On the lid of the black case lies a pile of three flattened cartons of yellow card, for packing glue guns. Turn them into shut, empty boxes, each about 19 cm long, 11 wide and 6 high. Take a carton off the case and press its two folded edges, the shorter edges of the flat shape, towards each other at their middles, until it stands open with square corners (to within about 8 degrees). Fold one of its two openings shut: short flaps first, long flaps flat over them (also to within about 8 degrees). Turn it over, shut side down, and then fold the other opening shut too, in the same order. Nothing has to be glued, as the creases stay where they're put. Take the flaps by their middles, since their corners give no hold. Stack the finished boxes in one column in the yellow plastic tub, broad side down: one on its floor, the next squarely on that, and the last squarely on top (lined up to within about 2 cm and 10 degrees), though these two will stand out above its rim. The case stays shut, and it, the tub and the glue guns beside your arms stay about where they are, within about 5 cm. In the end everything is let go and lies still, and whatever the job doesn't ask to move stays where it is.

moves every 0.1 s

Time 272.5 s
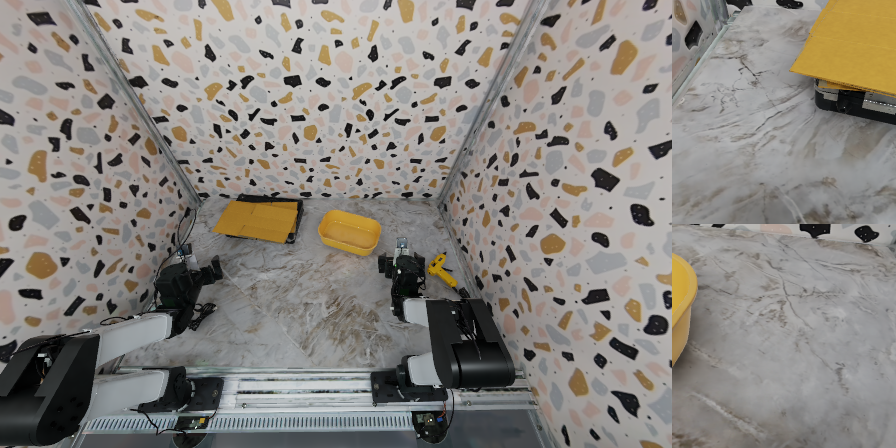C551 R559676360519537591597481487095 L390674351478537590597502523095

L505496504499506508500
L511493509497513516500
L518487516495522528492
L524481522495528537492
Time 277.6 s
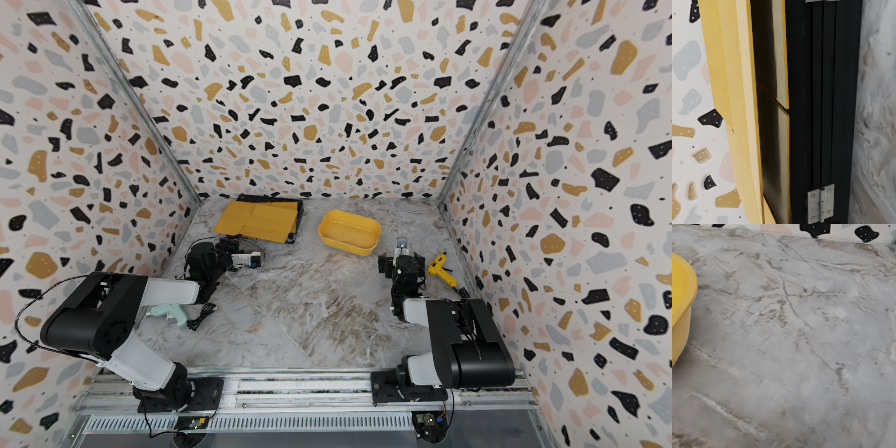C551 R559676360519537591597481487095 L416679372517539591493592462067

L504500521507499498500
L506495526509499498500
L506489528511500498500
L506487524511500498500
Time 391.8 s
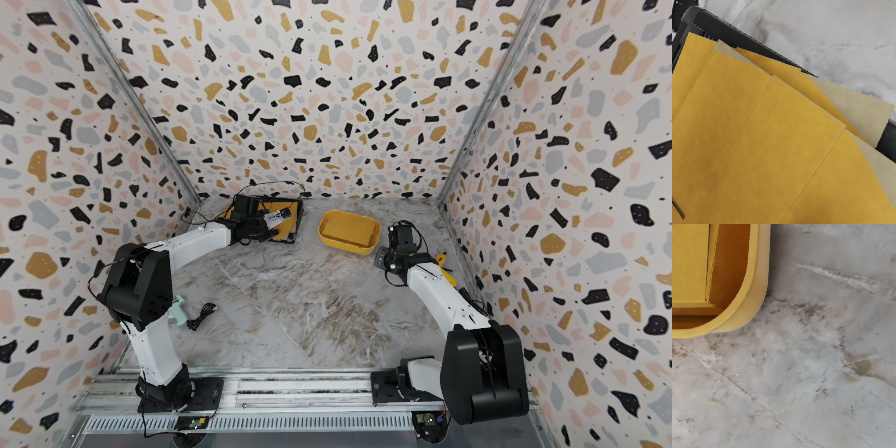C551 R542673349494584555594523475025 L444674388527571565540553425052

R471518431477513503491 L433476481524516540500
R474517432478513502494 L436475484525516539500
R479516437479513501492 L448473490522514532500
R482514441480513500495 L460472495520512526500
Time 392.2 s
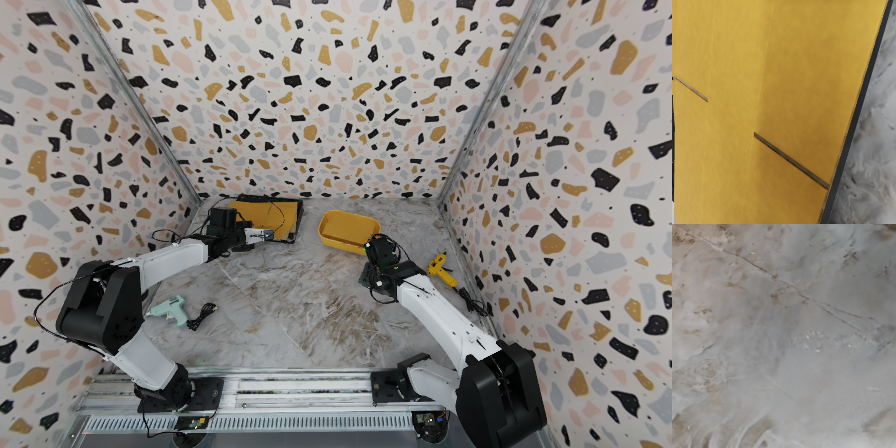C551 R531675333493590543592522468016 L426675380514569571509570430052

R483513441480514499493 L476472500516508517500
R481513439480514499495 L486475501512506511500
R480511438481514499495 L492477503509503506500
R481509439481514498500 L494478502507501503500
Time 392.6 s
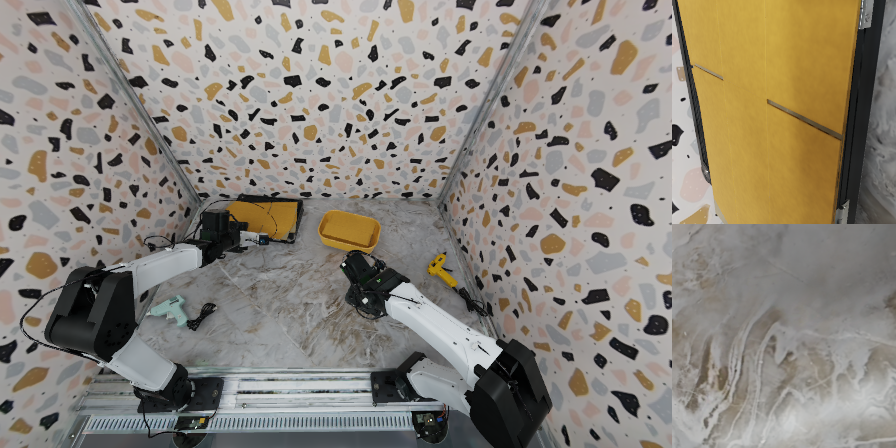C551 R520678315493596527589518459005 L422672380511564576493577436052

R488507449484513497494 L494480501506500501500
R494506458486513497500 L494481500505499501500
R501503473489511497500 L494481500504499500500
R505502483492508497500 L495483500504499500500
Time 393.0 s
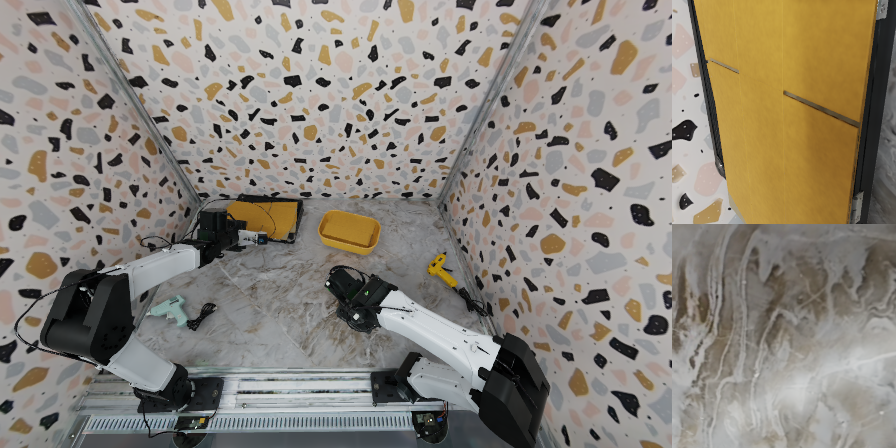C551 R515680306494598520586515452000 L421670380511562578492578438052

R507501489494506496500 L497490500
R507501491494504496500 L499498500
R507501491495502496500 L500502500
R507501491495501495500 L500503500
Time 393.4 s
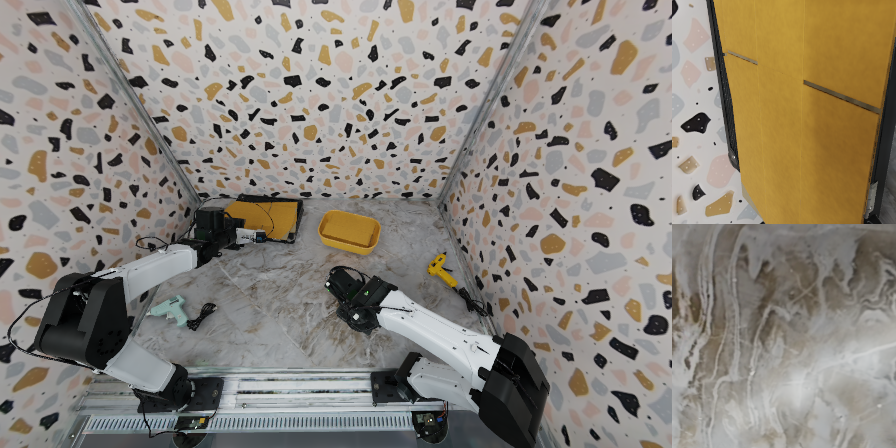C551 R516680304495598518584514448000 L420667380510560579492580440052

R506500493496501496500 L500503500
R504500495497501497500 L500503500
R502499498 L500503500
L500503500
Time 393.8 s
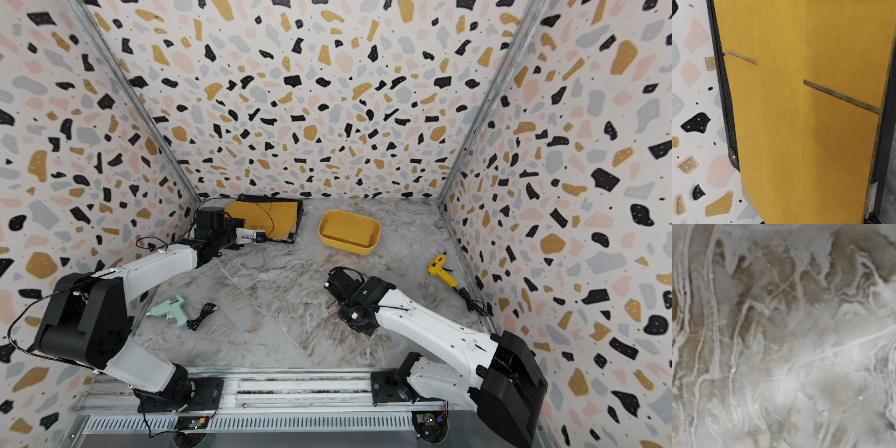C551 R517680303498599515584510446000 L420667380510560579492580440052

L500502500
L500503500
L500502500
L499506497501500500500
L499509493503500499500
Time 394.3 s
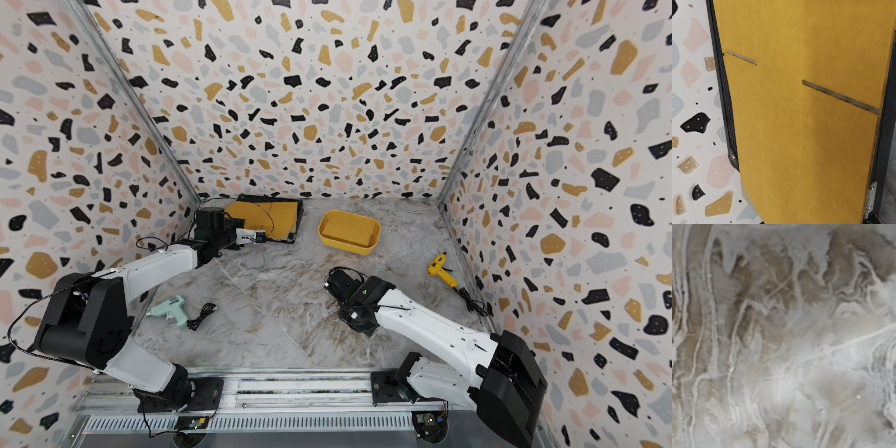C551 R517680303498599515584510446000 L420668380510560579492580440052

L498517489508500499500
L498518487513500498500
L499514494519500497500
L500506502523500496500
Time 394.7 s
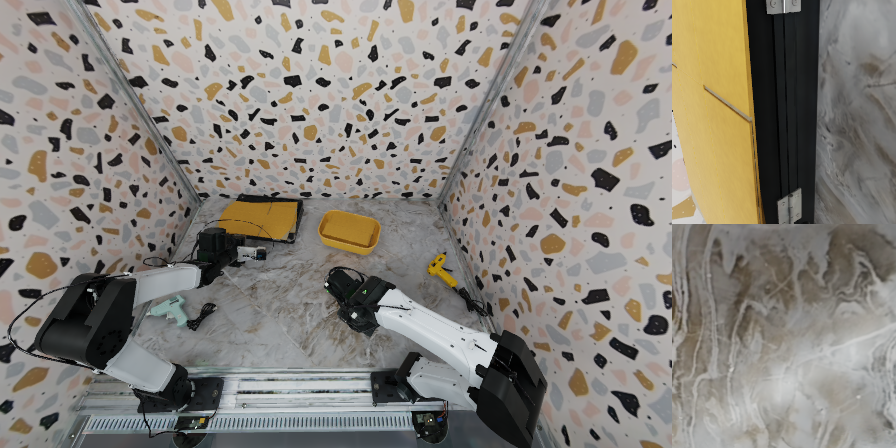C551 R517680303498599515584510446000 L419681372510558581492582443052

L502497512523500496500
L502498513520500496500
L502491512516500497500
L502487509512500498500
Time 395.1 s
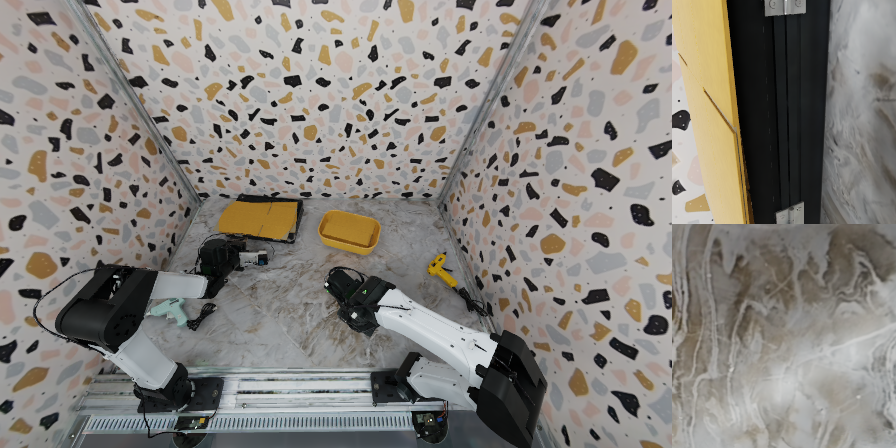C551 R517680303498599515584510446000 L419684374511546588494589455052

L502486507509500498500
L501491505506500499500
L501495502503500499500
L501498501
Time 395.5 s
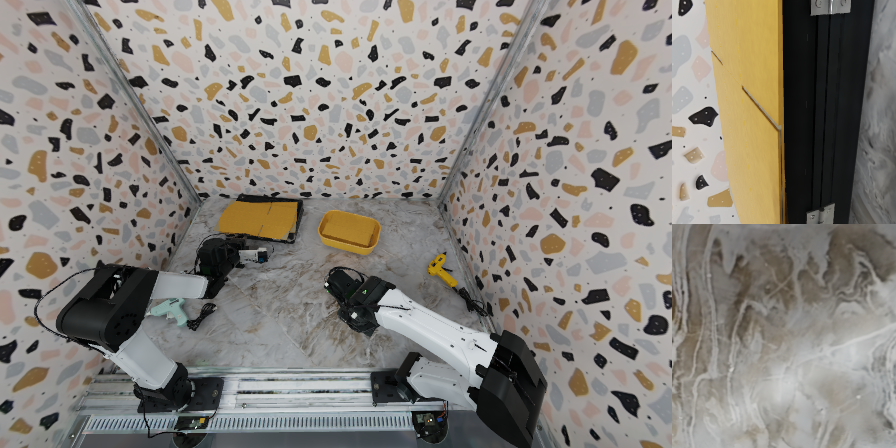C551 R517680303498599515584510446000 L419681375512540591495591460052

hold
hold
L500502500
L500503499
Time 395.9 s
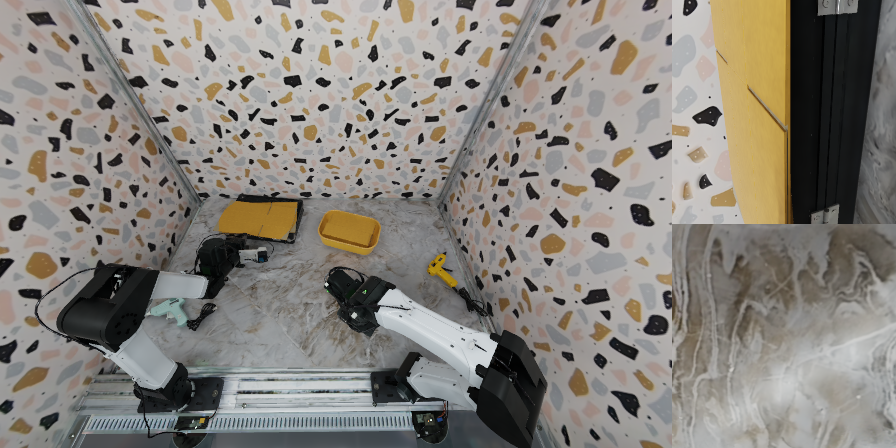C551 R517680303498599515584510446000 L419681376512540591495592461052

L500502499
hold
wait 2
L501501505502500500500
L502502509503500500500
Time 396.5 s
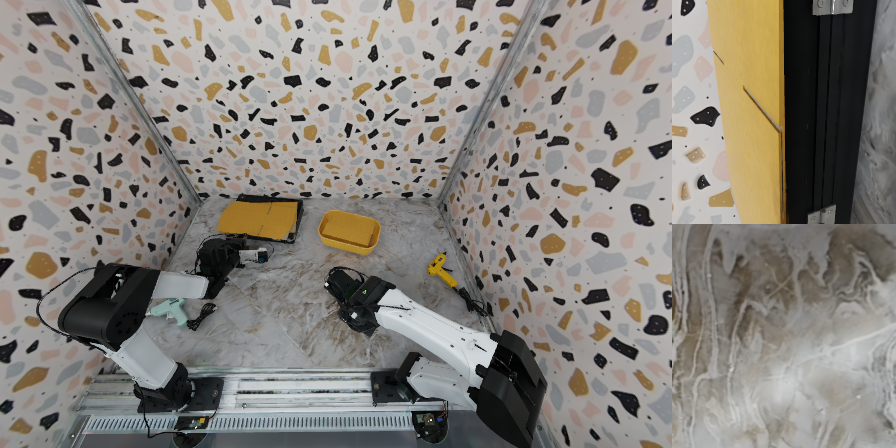C551 R517680303498599515584510446000 L419682376512540591495592460052

L503503516506501499500
L504499522508501499500
L505492527511501498500
L506487528512501498500
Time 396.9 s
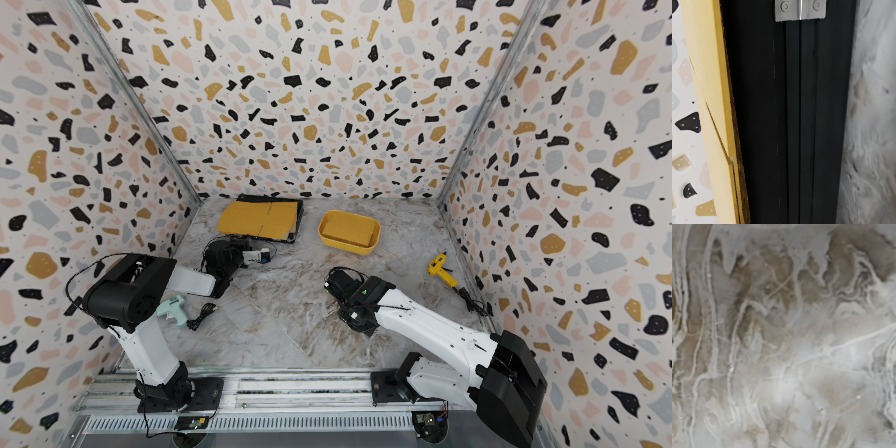C551 R517680303498599515584510446000 L420687379511539591496592461052

L505485525512501498500
L505486521510501499500
L504487515508501499500
L503487511506501500500
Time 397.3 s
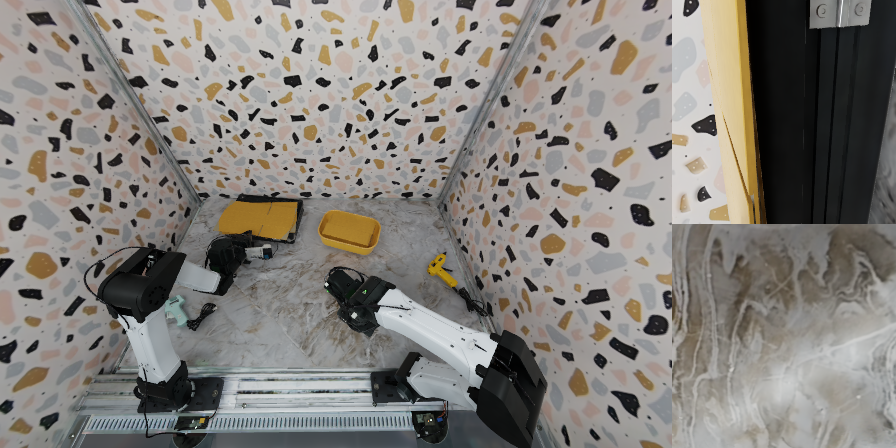C551 R517680303498599515584510446000 L420687384512533594497595468052

L502488508505501500500
L502489507504501500500
L502490506503501500500
L502491506503501500500
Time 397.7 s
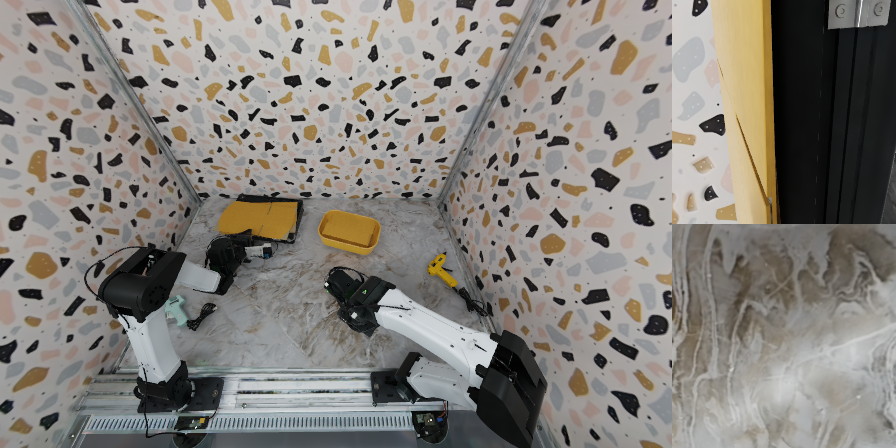C551 R517680303498599515584510446000 L420685385512530595497595470052

L502493505
L502495503
L501498501
hold
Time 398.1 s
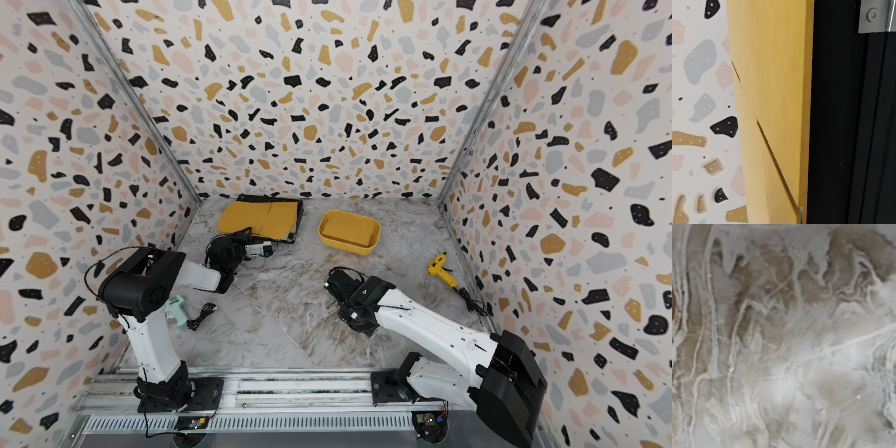C551 R517680303498599515584510446000 L421684386512528595497596472052

hold
L500500500500500500471
L499500501500500500471
L499500501500500500462
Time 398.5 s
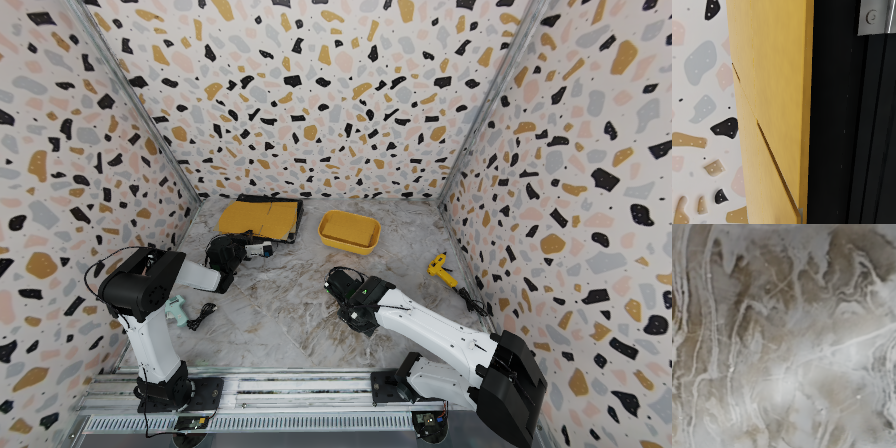C551 R517680303498599515584510446000 L421684386513528595497596472016

L500500501500500500476
L500501501500500500492
L500503500
L500502500
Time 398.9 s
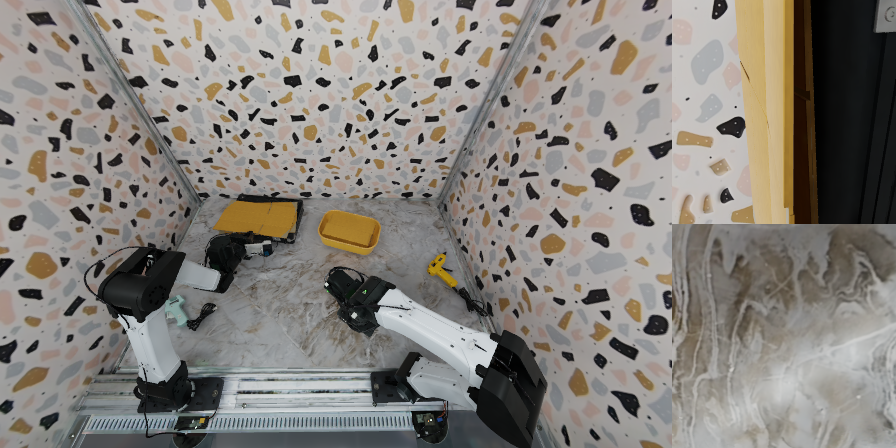C551 R517680303498599515584510446000 L421682387513527595497596473003

L500499500
L500490499497500500498
L500482498496500501498
L499467495495500501499
L498454491494500501499
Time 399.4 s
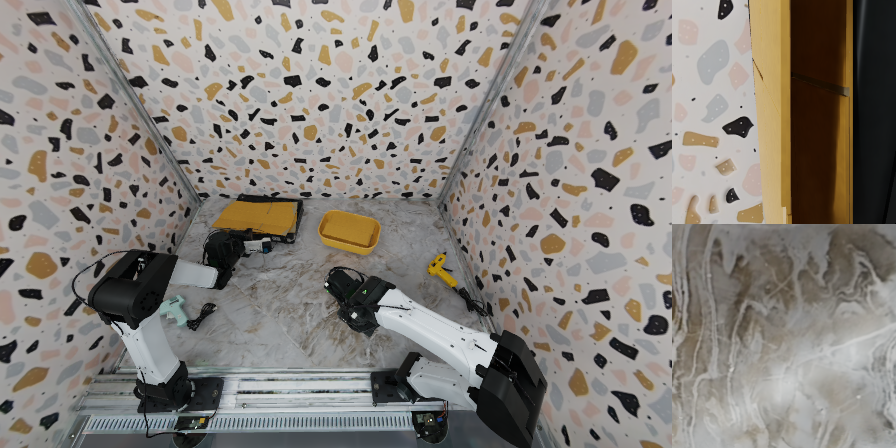C551 R517680303498599515584510446000 L421677387513530595496596471002

L498456490494500501499
L498462491494500501499
L499480493495500501499
L499495494494500501500
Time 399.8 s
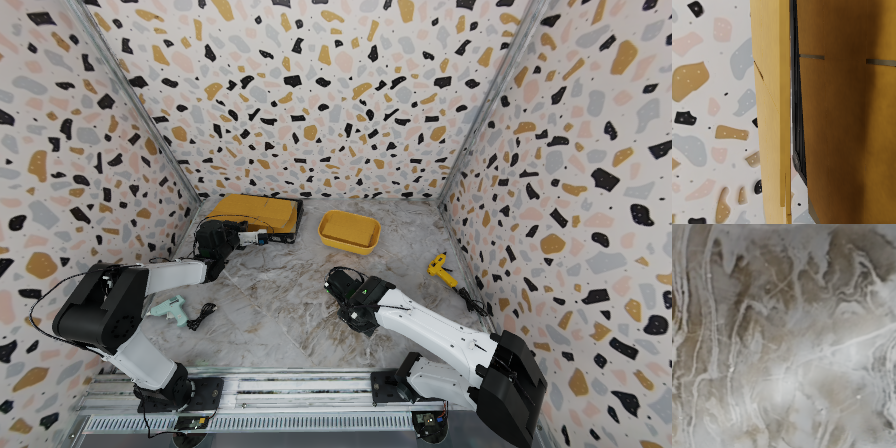C551 R517680303498599515584510446000 L421667385513533594495594467001

L499499495496500500500
L499494497
L500489499
L500487499
